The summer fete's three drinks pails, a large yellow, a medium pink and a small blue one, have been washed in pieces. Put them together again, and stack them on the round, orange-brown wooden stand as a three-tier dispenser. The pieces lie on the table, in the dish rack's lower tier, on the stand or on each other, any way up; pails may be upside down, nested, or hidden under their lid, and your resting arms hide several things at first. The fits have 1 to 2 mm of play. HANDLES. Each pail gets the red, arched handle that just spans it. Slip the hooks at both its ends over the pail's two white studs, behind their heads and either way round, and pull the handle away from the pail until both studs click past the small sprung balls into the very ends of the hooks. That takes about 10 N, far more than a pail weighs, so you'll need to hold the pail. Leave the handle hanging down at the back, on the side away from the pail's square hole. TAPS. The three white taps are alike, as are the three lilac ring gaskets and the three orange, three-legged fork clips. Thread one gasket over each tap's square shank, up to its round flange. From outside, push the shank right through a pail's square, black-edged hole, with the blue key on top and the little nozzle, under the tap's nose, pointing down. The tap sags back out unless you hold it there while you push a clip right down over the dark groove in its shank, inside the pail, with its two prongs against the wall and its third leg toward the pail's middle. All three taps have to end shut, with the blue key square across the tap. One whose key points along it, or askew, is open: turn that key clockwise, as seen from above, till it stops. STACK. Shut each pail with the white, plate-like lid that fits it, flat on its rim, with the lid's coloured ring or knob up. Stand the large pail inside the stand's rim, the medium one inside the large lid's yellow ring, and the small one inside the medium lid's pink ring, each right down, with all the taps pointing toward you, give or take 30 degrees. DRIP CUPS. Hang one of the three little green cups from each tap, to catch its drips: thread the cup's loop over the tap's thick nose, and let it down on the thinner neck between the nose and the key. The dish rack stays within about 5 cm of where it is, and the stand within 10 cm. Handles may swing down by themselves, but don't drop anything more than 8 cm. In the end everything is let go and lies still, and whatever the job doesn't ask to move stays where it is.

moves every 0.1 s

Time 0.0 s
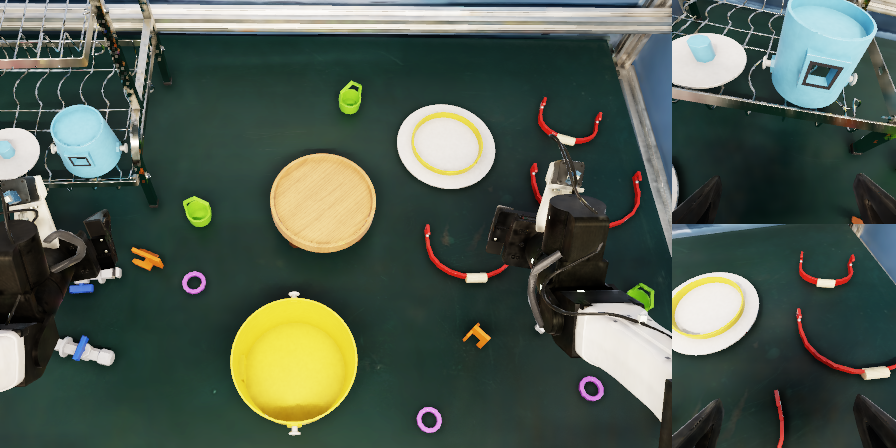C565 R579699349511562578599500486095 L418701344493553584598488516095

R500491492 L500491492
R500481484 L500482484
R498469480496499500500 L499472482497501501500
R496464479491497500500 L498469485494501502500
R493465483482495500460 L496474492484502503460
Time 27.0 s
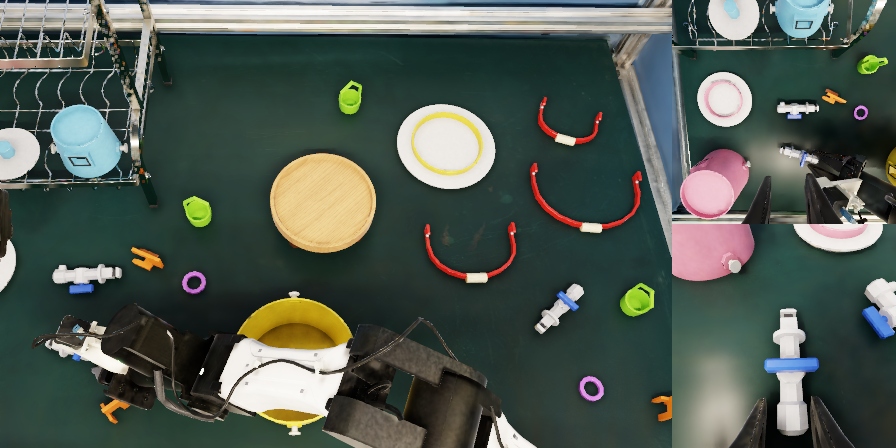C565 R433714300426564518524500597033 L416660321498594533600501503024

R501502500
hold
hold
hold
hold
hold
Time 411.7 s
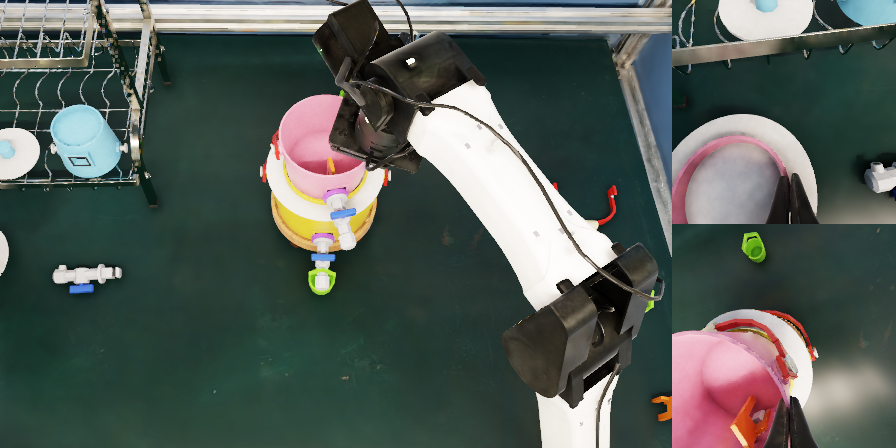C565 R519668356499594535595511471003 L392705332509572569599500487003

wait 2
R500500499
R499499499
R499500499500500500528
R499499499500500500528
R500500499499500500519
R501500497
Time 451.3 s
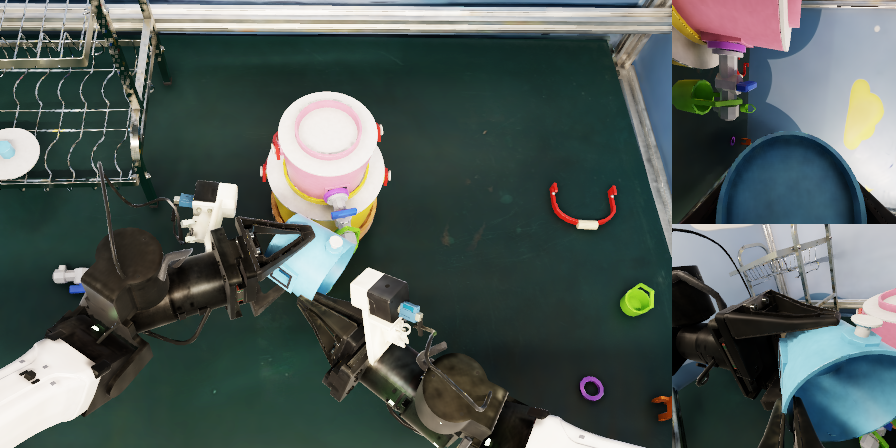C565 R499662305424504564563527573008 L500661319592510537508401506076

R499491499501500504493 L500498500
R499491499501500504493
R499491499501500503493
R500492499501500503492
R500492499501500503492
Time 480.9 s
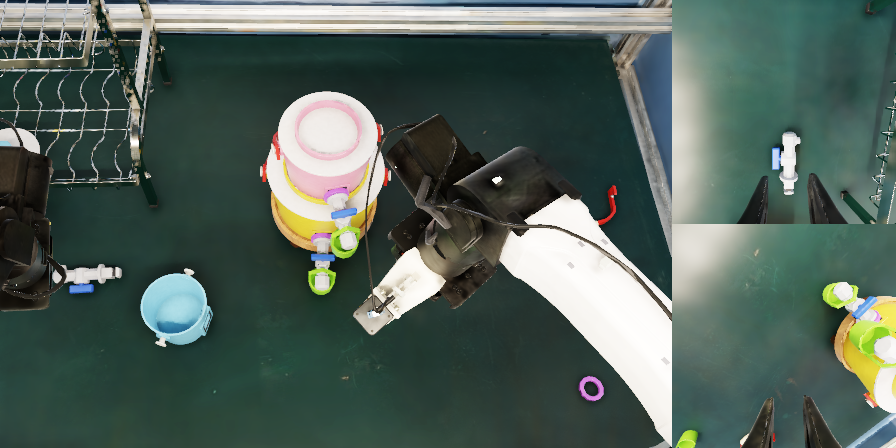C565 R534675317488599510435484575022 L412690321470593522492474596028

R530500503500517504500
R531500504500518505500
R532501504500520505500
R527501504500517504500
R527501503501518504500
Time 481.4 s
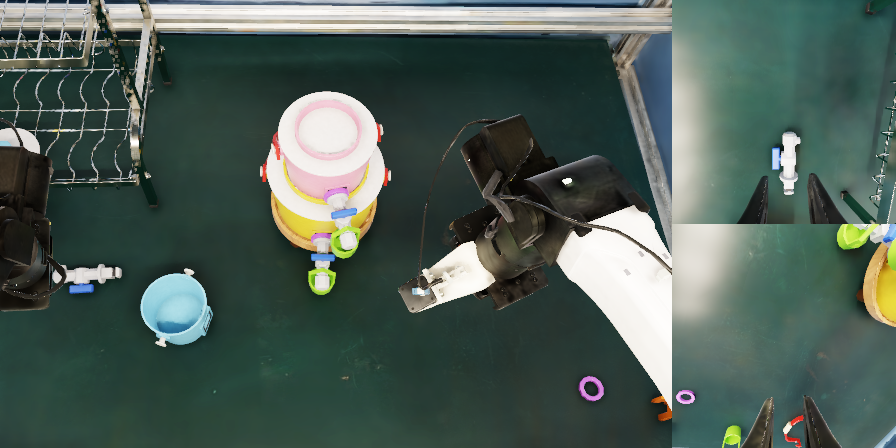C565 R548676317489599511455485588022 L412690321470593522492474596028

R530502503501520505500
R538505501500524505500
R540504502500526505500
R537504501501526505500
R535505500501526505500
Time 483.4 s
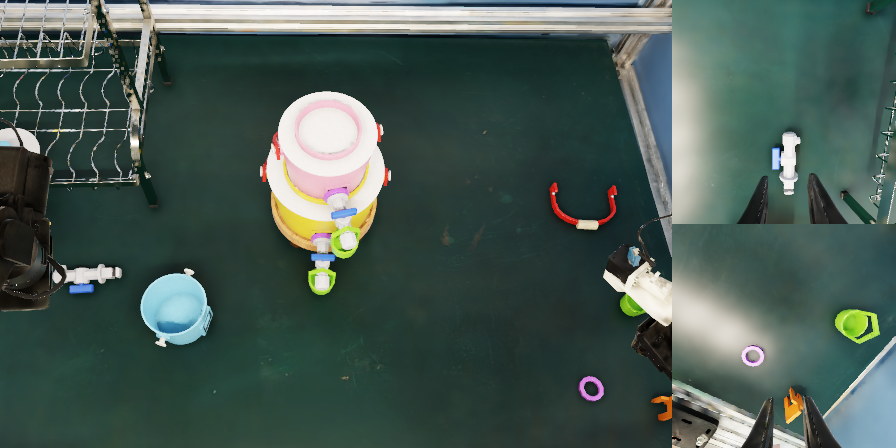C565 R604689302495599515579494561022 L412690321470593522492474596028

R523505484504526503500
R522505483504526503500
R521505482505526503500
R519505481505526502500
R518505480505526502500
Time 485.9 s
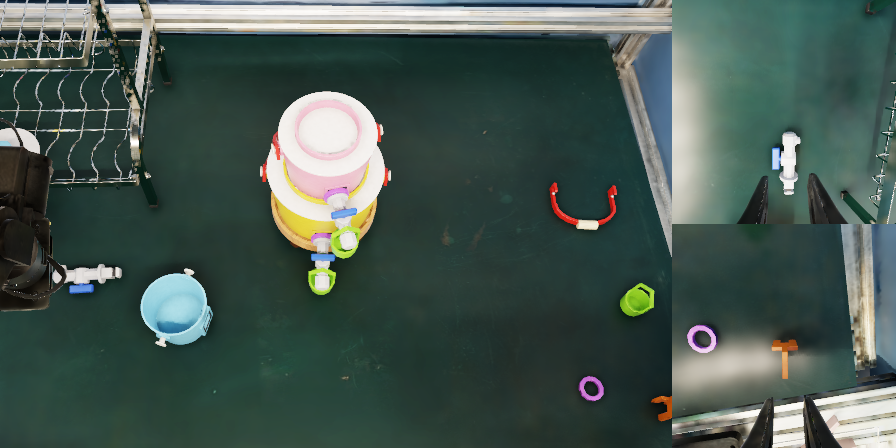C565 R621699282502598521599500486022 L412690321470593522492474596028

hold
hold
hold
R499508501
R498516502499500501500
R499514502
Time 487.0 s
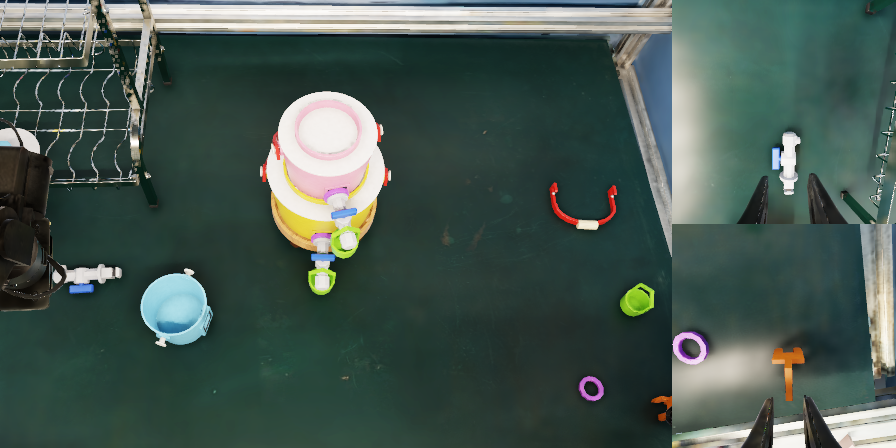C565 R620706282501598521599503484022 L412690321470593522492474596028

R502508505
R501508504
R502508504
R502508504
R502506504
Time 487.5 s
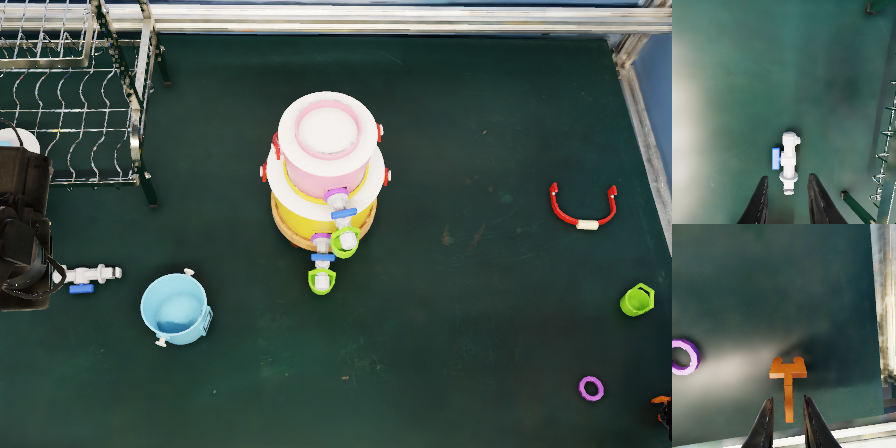C565 R620710283501598521599503484022 L412690321470593522492474596028

R502503503
R502501502
R501500502
hold
hold
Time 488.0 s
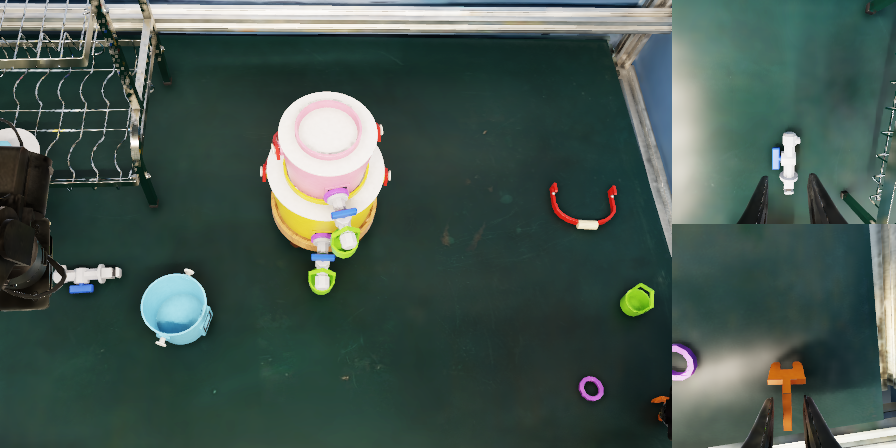C565 R621710283501598521599502485022 L412690321470593522492474596028

hold
hold
R501500499499500499477
R501500499499500499477
R501500499499500499493
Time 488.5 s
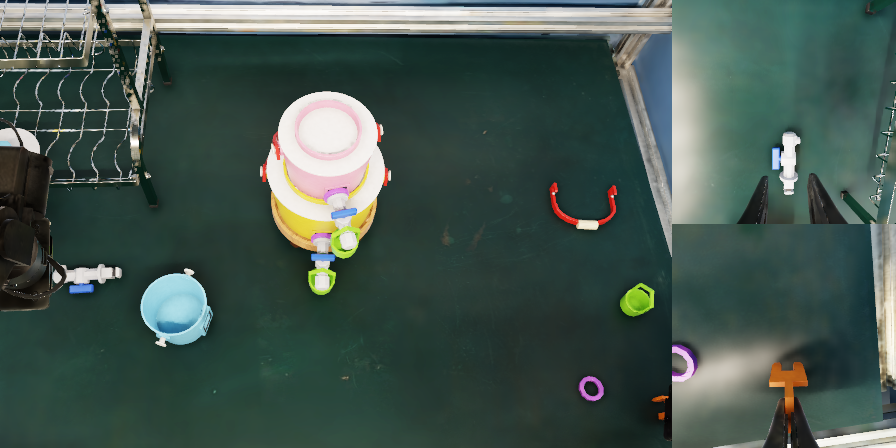C565 R621710284502598521599501485004 L412690321470593522492474596028

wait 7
R500499499
R501499499500501501496
R500495499500500500496
R500492499
R500481499
R500470500
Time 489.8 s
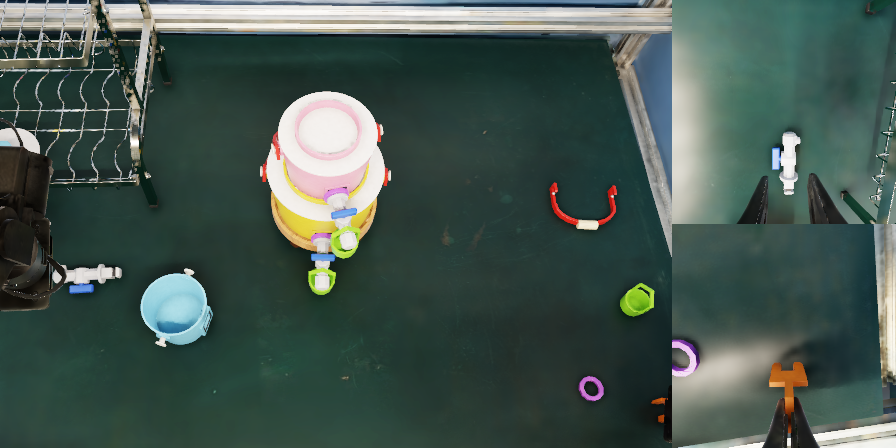C565 R620709283502598519599501485004 L412690321471593522492474596028

R502473502
R501481502
R497492500
R497494500
R500494502
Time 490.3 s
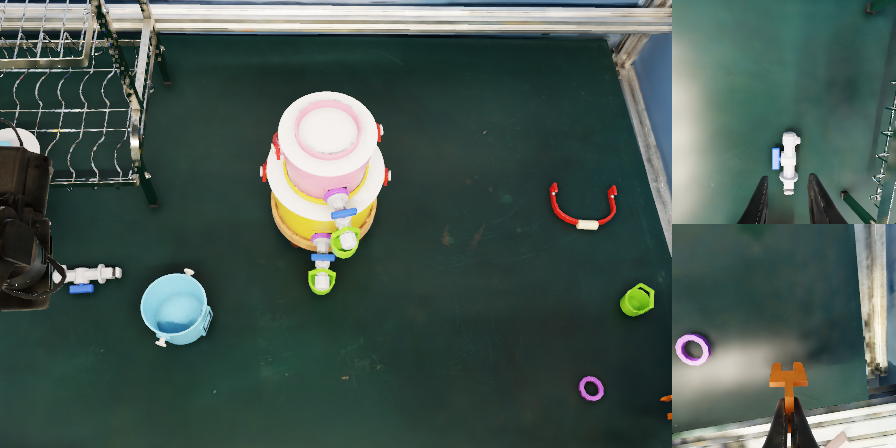C565 R620704283502598519599501485004 L412690321471593522492474596028

R501494502
R502494503
R502495503
R501497502
hold
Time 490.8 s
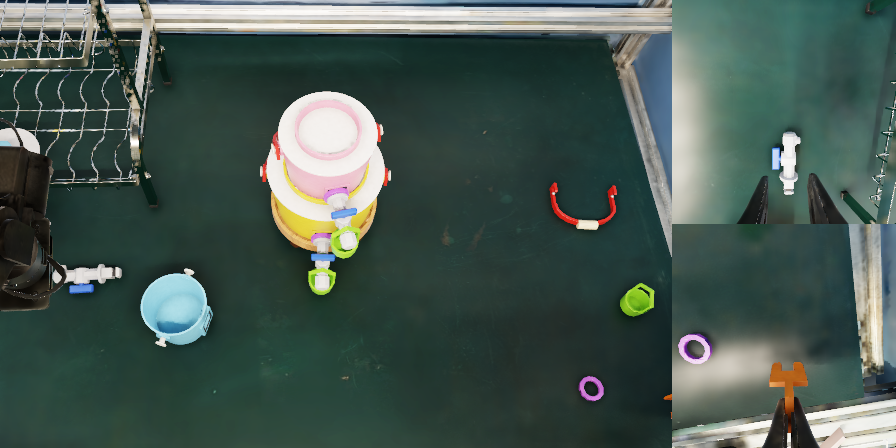C565 R621703283502598519599501485004 L412690321470593522492474596028

hold
hold
hold
hold
hold
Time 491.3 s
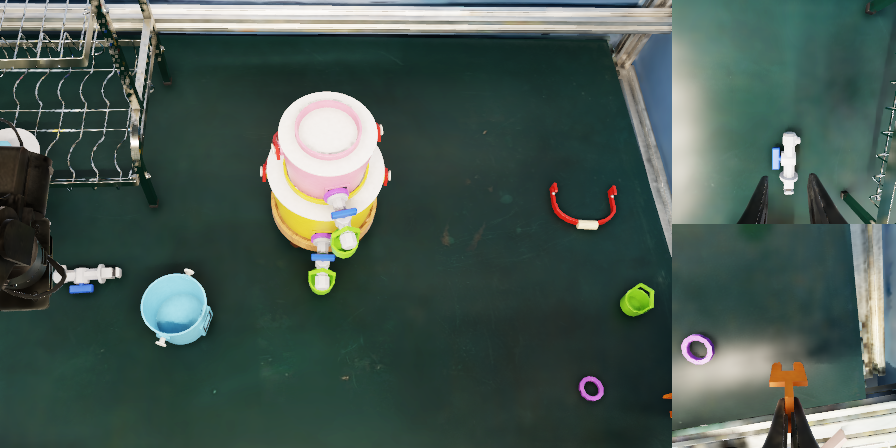C565 R620703284502598520599501485004 L412690321471593522492474596028

hold
hold
R495502510499495500496 L491498498500497500500
R489503520499489501496 L481497495500493500500
R481501529499483501496 L473497494500490500500
R477500532499482501496 L470497493501488500500
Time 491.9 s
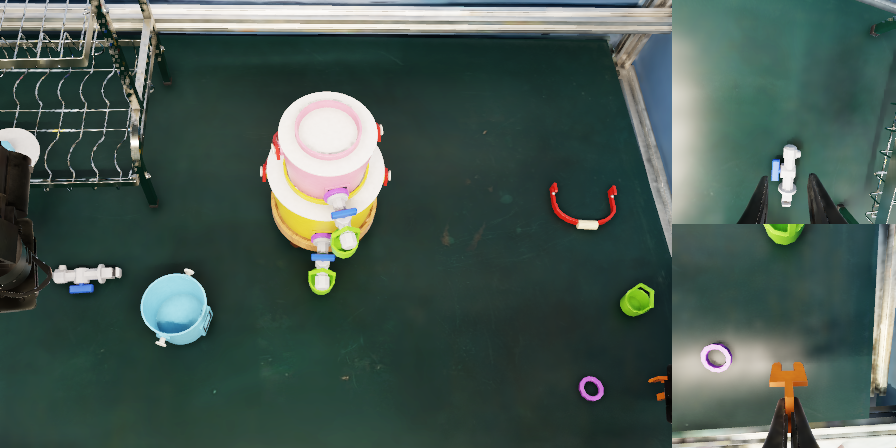C565 R616702290499598521600501500004 L406690319469593520484474595028

R479500526499485501496 L476497495501491500500
R476500524499486501496 L480497495501492500500
R472500523498485501496 L481497495501493500500
R473500520498486501496 L484497496501494500500
R471499519497486501496 L489497498501496500500
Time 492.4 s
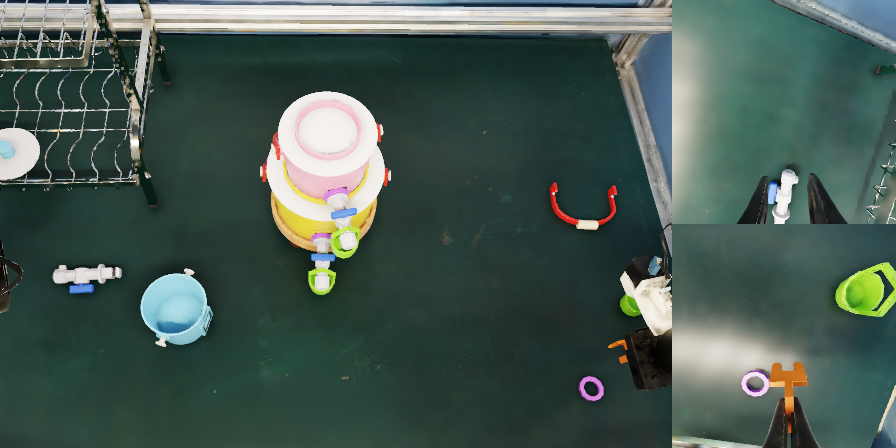C565 R605701301494598521597500524004 L398690317467593516474474593028

R469499518497486501496 L495497500
R470500516497486501496 L498497500
R469500512497486501496 L498497501
R466500510497486500496 L498497501
R467500509497486500496 L498497501
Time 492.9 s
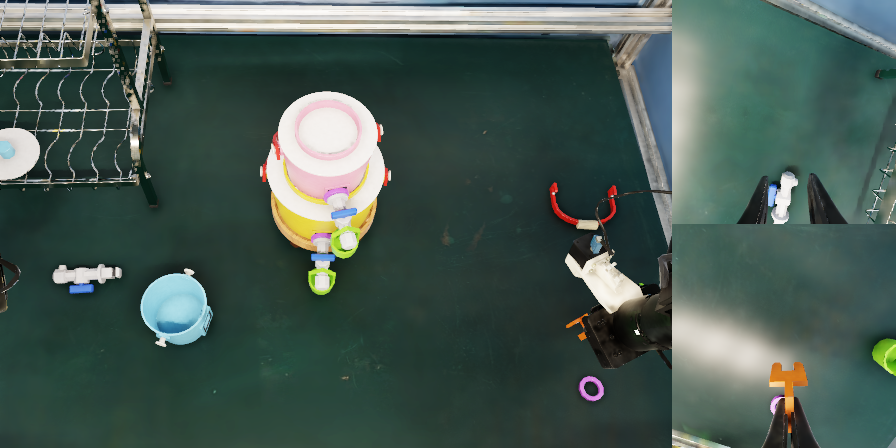C565 R591699308489598519588501547004 L398690316467593516473474593028

R465500508497486499496 L499497501
R465499506497486499496 L500497501
R467499505497487499496 L500497501
R467499502497486498496 L500498501
R465500500497486498496 L500498501
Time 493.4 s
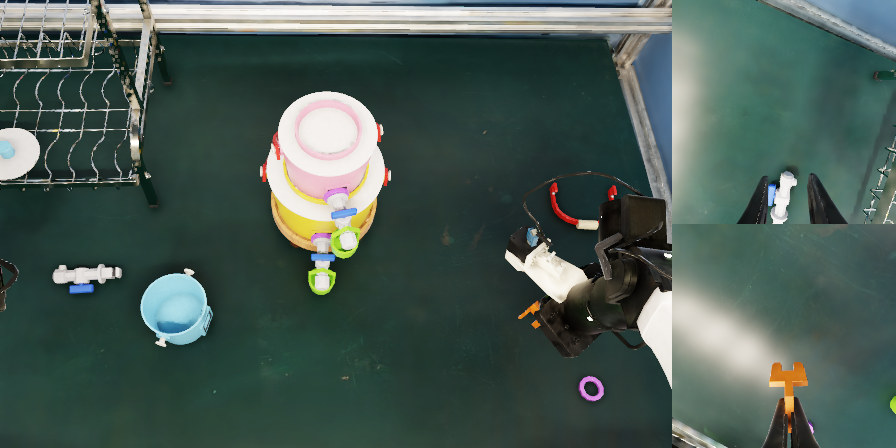C565 R575696311484597516575501566004 L398690316467593516472474592028

R466501498497486498496
R466501496497487498496
R465500494498486497496
R467500494498487497496
R467499493498487497496
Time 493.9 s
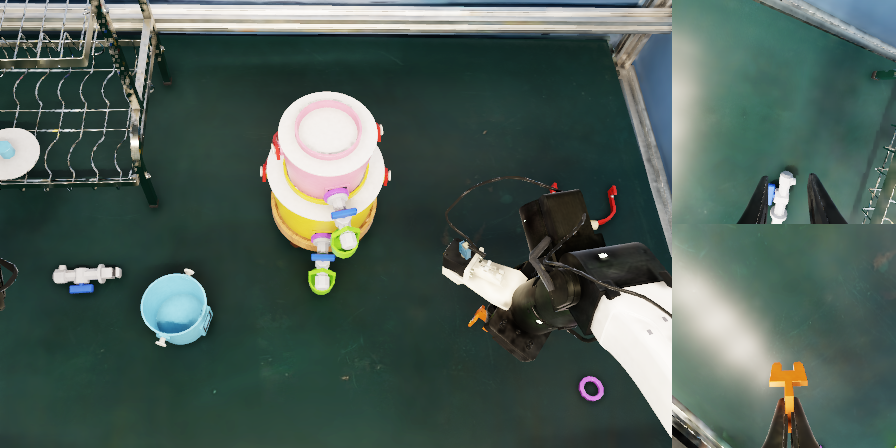C565 R558695309481597511557502582004 L397689316467593517473474593028

R467499493498487497496
R465499493498486497496
R464498493498487497496
R464497495499488496496
R463496495499488496496
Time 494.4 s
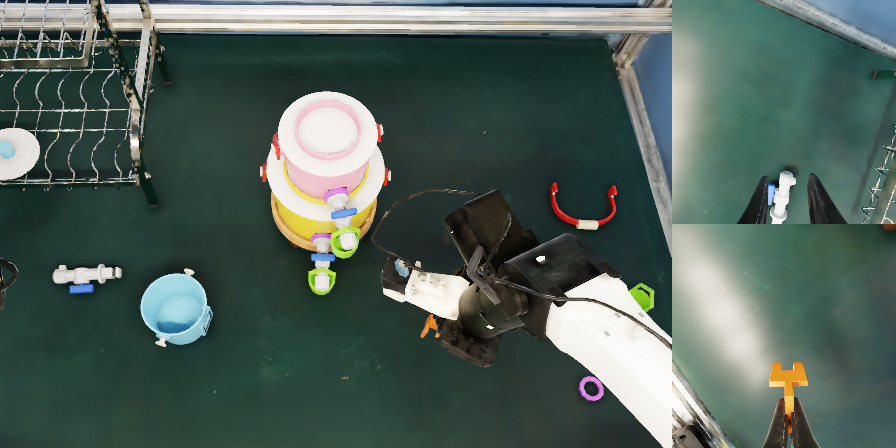C565 R541692305478597506537502593004 L398690316467593517473474593028

R475499497499492496496
R475499498499493496496
R472499498500492496496
R463497497500490497496
R472499498500493497496
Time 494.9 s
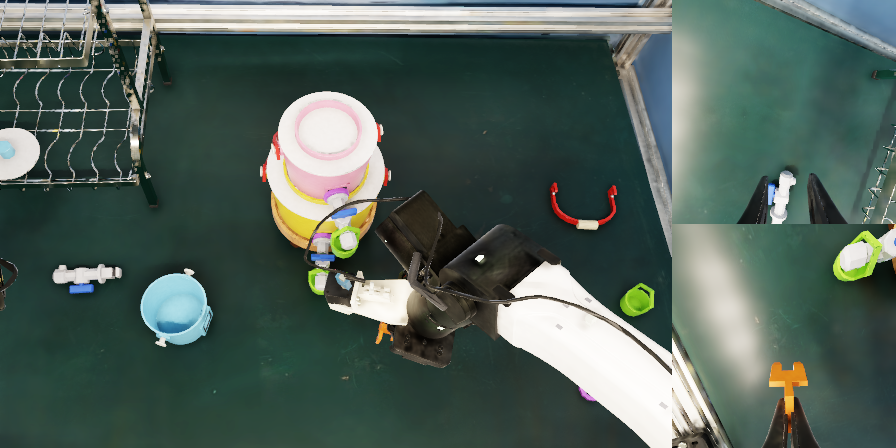C565 R526688303478597503522502598004 L398689316467593517473474593028

R473501499500494496496
R470502499500494496496
R462501499500492496496
R471502500500495497496
R472504501500496497496
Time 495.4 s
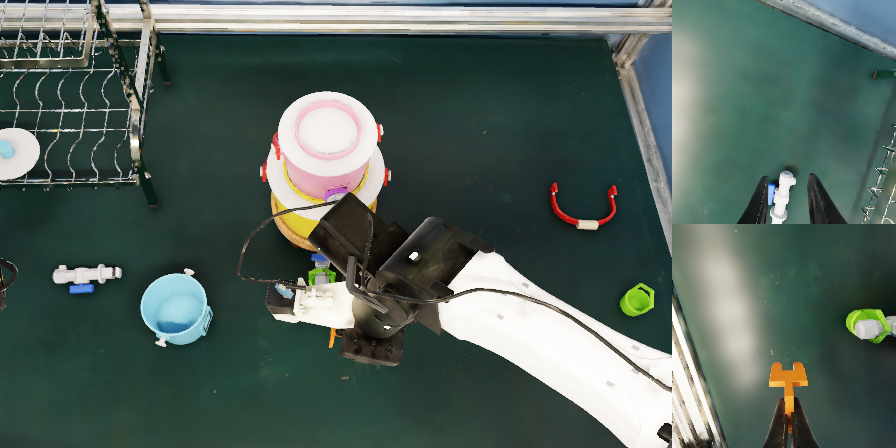C565 R512686302477597501511502599004 L398689316467593517473474593028

R470505500500496496496
R461506500500494496496
R470507500501495496496
R471509500501496496496
R470511500501497496496
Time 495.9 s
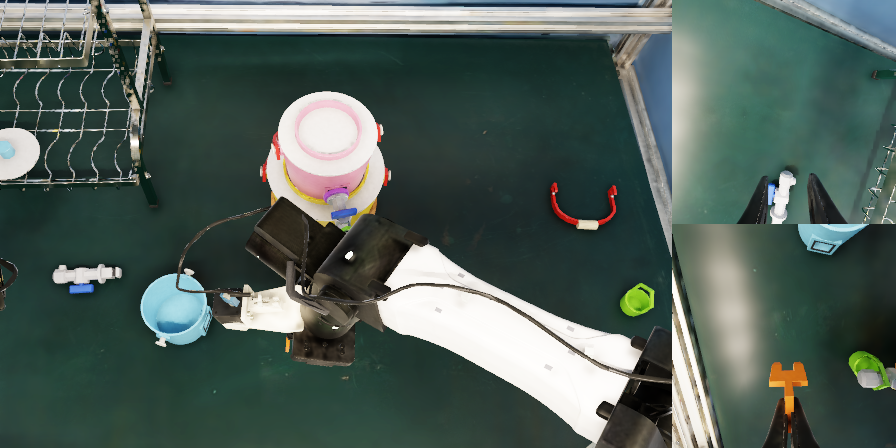C565 R498685300478597499502502600004 L398689316467593517473474593028

R461512501501496497496
R470513500501497497496
R471514499501497496496
R468516498501497496496
R460517497501496497496
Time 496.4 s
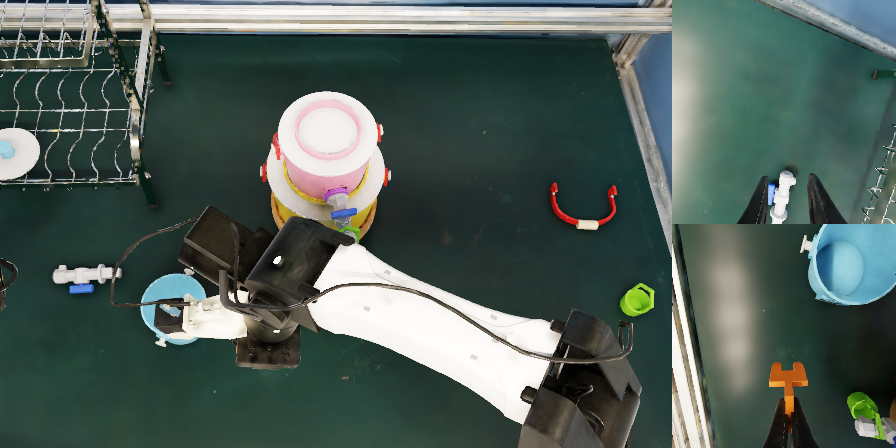C565 R483687299478597497495502600004 L398689316467593517473474593028

R471519497501497496496
R473521495501497496496
R471522493501497496496
R464523491501497496496
R472523492501497496496
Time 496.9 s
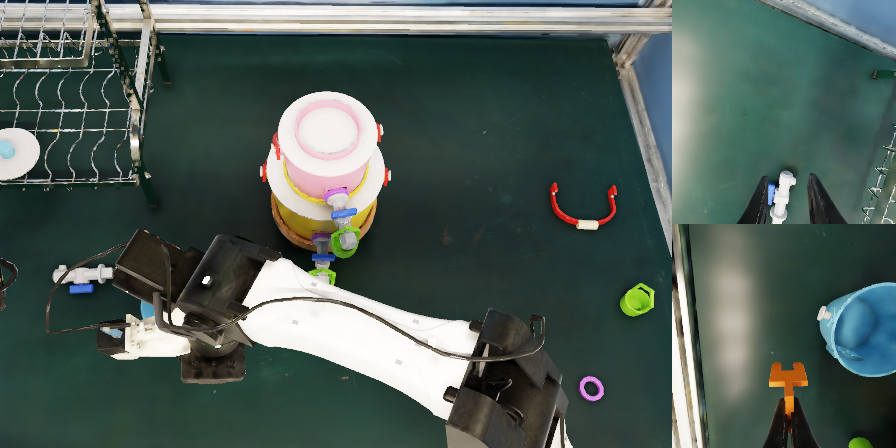C565 R468691295477597496488502599004 L398689316467593517473474593028

R475525490501497496496
R475527488501497496496
R468529486501497496496
R475527488501497496496
R480529487501498496496
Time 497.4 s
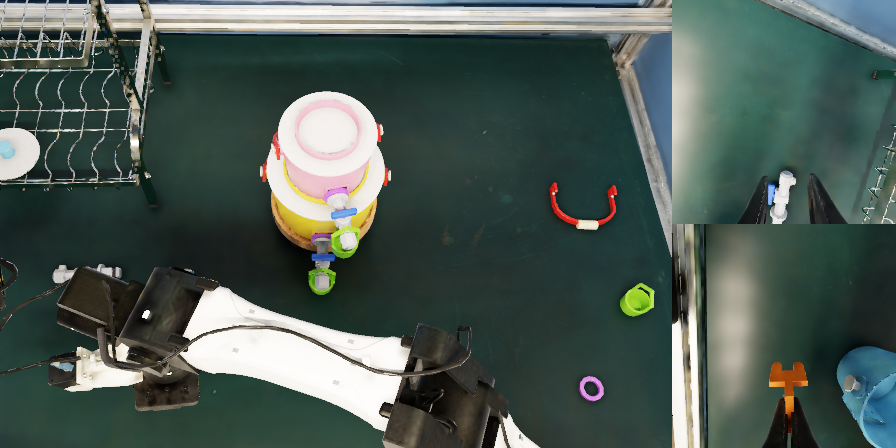C565 R457697289477597494483502598004 L398689316467593517473474593028

R485528489501499496496
R484526492502499497496
R488529493502499497496
R493530496502500496496
R495530499502500497496
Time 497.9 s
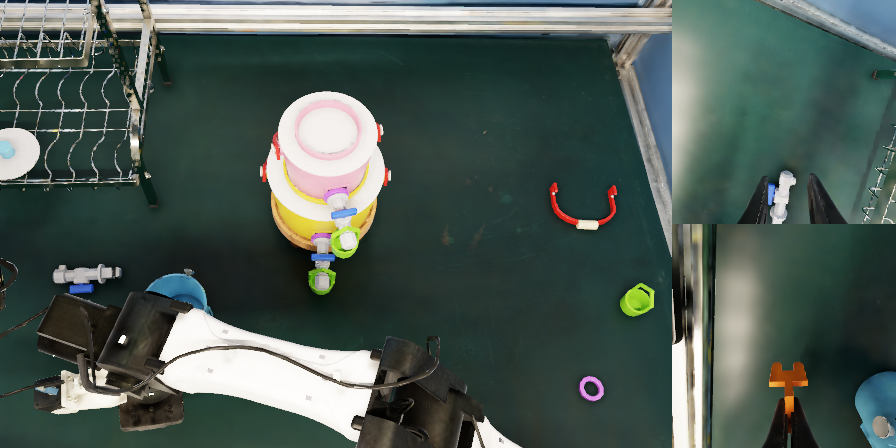C565 R452702285480598493480503598004 L398689316467593517473474593028

R497526502502501497496
R497526502503501498496
R499526501502501497496
R500529501502501497496
R501527501502500496496
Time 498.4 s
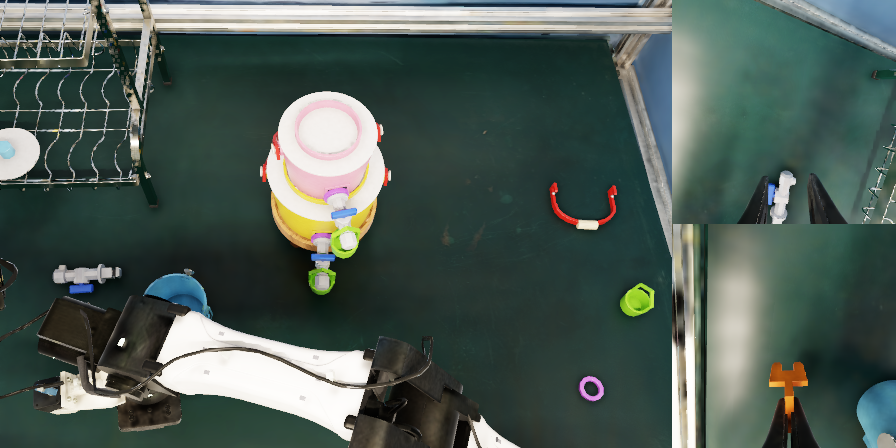C565 R451705285479597493480502598004 L398689316467593517473474593028

R502529500502500496496
R502530500502500496496
R502529500502500496496
R502526500502500496496
R501523500502500497496
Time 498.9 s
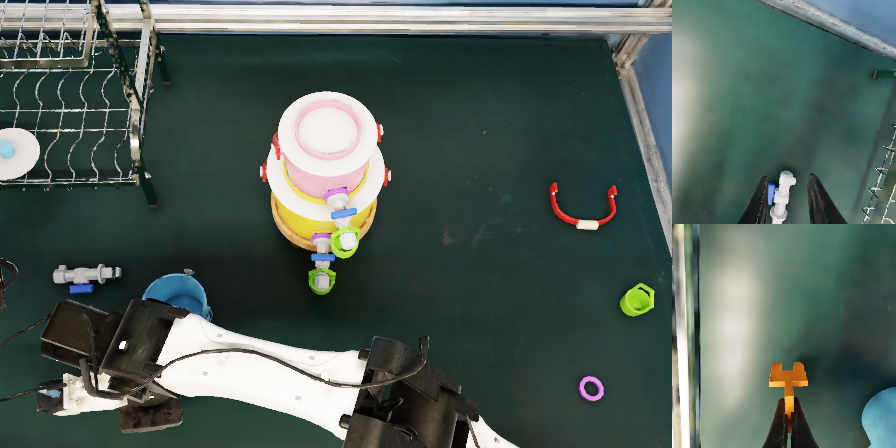C565 R451707285479597493480502598004 L398689316467593517473474593028

R502523500502500496496
R503523500502500496496
R503519500501500497496
R502512500
R502511500
R502511501
R502511501
R502511500
R502511500
R502511500
R502511500
R502511500
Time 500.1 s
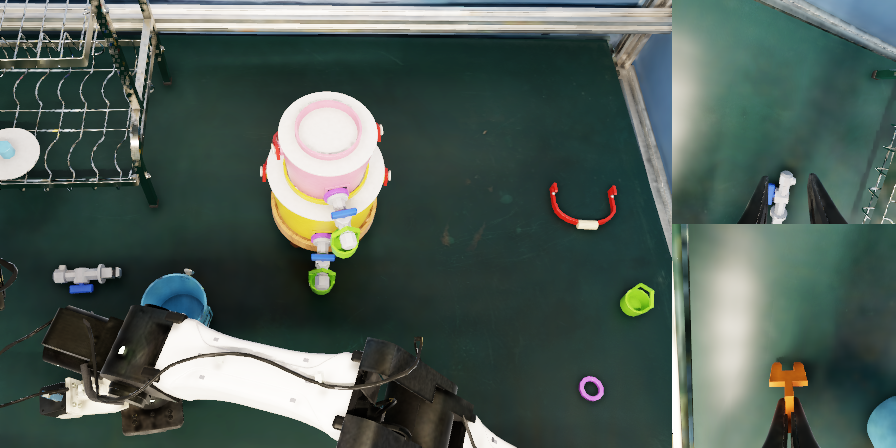C565 R451710285480598494480502598004 L398689316467593517473474593028

R502511500
R502511500
R502508500
R502506500498500500496
R502506500498500500520
R502506500499500500520
R502505500499500500515
hold
R498496501
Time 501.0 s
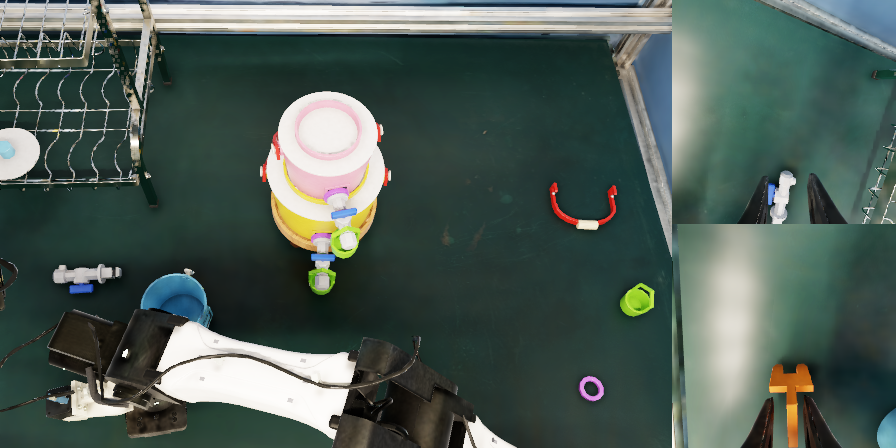C565 R452713285481598494480502598023 L398689316467593517473474593028

R498495501
R501487501
R503478502
R505468503
R507459503
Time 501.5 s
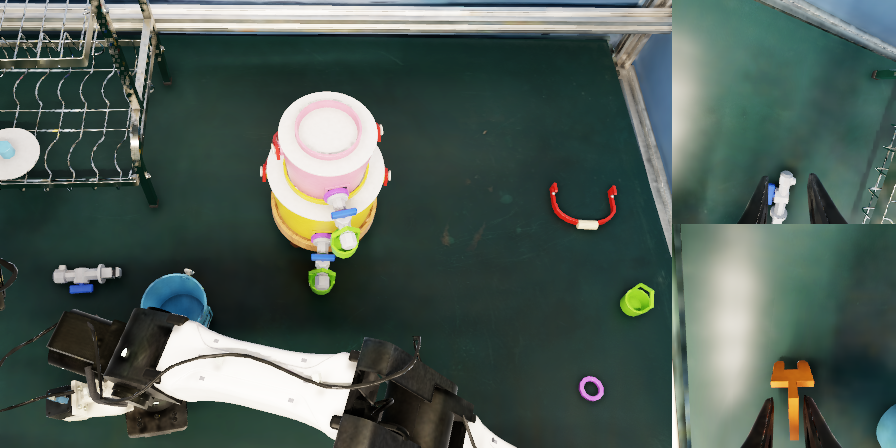C565 R453712284482598494480503598023 L398689316467593517473474593028

R515453512500503502521 L511503506501502498500
R523449520500504502521 L523505511501505497500
R522451522501505503511 L525506512501506497500
R528455523501505503500 L532510513500506495500
R533463521500505501500 L535513515500505495500
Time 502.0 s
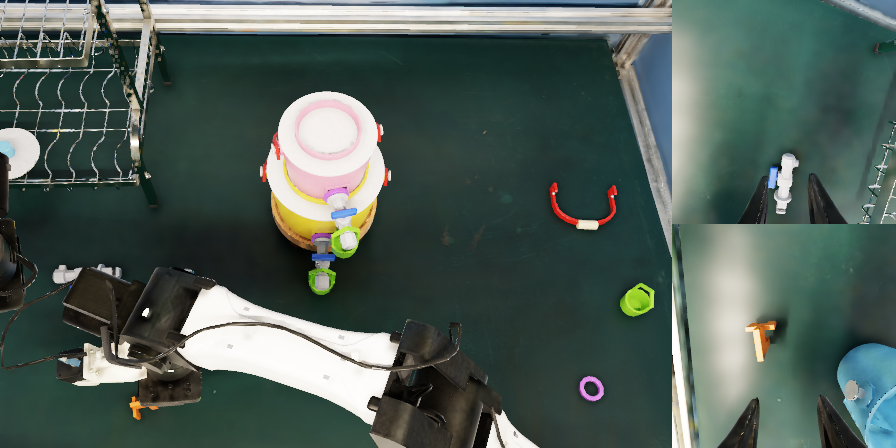C565 R459700292481598495486502599043 L405691319470594519479474594028

R538467521500505500500 L540516518500506494500
R530471517500504501500 L533512517501505495500
R532470516501505501500 L532511515502504495500
R534469515501505501500 L535511514502504495500
R539468517501505501500 L541513514501505494500
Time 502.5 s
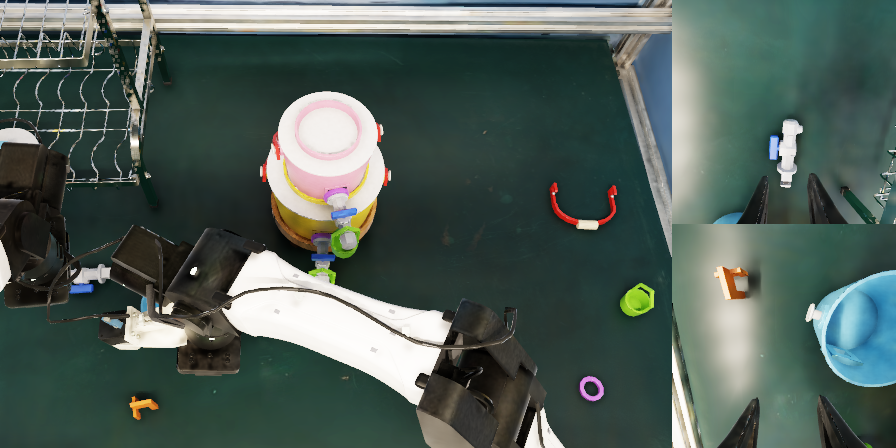C565 R470696299482598496493503600043 L416694323476595521486476596028

R532470516501504501500 L535512512501504495500
R534471514501505501500 L529511511501502495500
R537473511501505501500 L526511509501502496500
R545473511501506500500 L528513508500503496500
R536474510502505501500 L524512507500502496500
